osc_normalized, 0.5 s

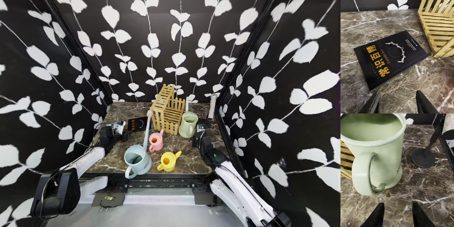R 265 -252 170, 80 -5 -60, -3 -100 4, 42. L 338 262 103, 76 -35 -55, -34 -93 11, 49. Camera -55 -58 799, 64 -1 -77, 0 -100 1

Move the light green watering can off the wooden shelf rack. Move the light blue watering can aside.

[0.127, 0.249, 0.187, 0.095, 0.122, 0.090, 0.08, -0.124, -0.181, 0.086, -0.217, 0.149, -0.327, -0.04]
